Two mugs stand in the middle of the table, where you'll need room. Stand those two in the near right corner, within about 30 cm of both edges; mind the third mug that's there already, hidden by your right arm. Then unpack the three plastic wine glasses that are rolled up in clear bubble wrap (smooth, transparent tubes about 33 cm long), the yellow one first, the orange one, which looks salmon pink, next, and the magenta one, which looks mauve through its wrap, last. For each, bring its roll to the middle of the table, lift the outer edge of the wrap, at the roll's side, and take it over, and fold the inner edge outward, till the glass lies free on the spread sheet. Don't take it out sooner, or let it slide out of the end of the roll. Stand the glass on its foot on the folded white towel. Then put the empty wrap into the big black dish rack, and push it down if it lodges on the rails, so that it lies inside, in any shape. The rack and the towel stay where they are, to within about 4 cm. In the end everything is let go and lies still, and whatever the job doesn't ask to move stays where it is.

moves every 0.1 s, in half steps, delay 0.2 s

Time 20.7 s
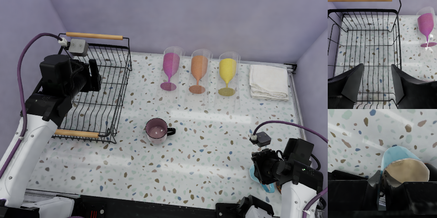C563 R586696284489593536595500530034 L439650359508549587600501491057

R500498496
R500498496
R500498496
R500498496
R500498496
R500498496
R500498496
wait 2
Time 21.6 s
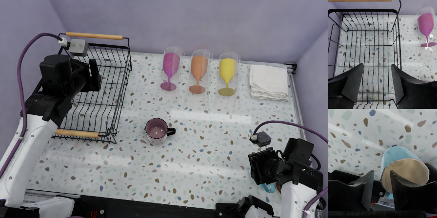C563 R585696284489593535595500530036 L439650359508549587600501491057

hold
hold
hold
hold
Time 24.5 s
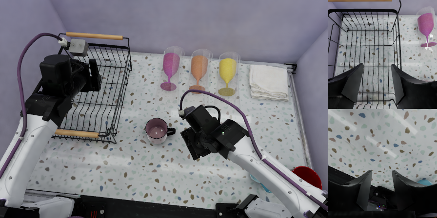C563 R532686303484595528588501547044 L439650359508549587600501491057

R423500541508496503500
R427502539508496501500
R427502539508496501500
R412500544508494501500
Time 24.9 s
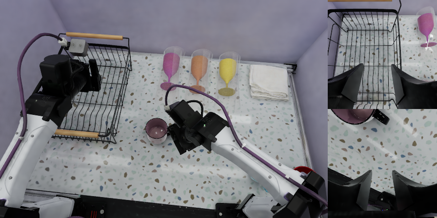C563 R520686307483595528587501550044 L439650359508549587600501491057

R429504535506496501500
R431506534506496499500
R429504535506496499500
R417502540506494499500
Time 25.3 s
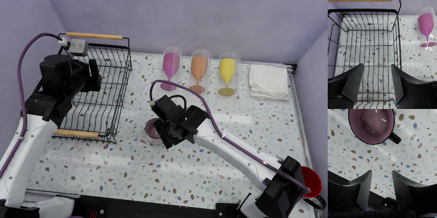C563 R507686313481594529585501553044 L439650359508549587600501491057

R432508528504494498500
R449512519502496496500
R461508514500496496500
R461504516
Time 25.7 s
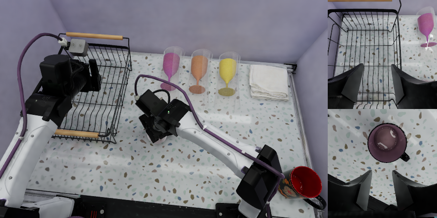C563 R497686318479593529583501555044 L439650359508549587600501491057

R465506513
R473510509500496496500
R478512504499496494500
R480510504
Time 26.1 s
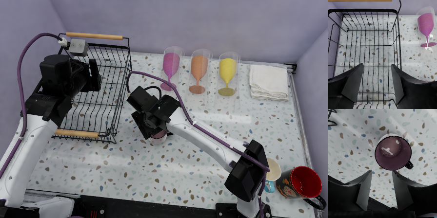C563 R491686320478593529583502556044 L439650359508549587600501491057

R482508504
R484510503
R484510505
R486510503
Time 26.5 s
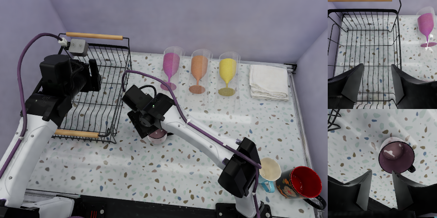C563 R488686321478593529582501557044 L439650359508549587600501491057

R492510501
R496510498
R498508500
R498508500
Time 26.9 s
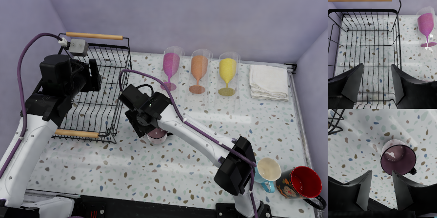C563 R487686322479594528582501557044 L439650359508549587600501491057

R498508502
R498508500
R498506500
hold
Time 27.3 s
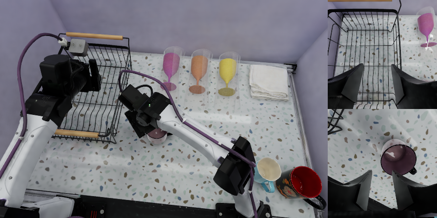C563 R486687322480594528582500558044 L439650359508549587600501491057

hold
hold
hold
R500524500
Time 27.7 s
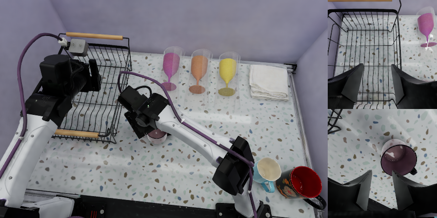C563 R486687322480594529582499558044 L439650359508549587600501491057

R502544498
R502560496
R503554494
R496536500505498506500
R492524503505498508500
R494522503505498506500
